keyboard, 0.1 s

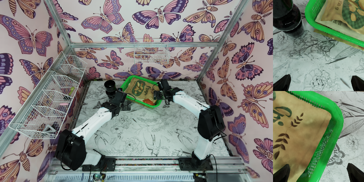R 194 736 565, 1 80 60, 100 -3 2, 93. L -112 715 469, 3 76 65, 100 0 -4, 93. Camera 883, 0 77 64, 100 0 0

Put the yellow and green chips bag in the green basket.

R> d2 s2
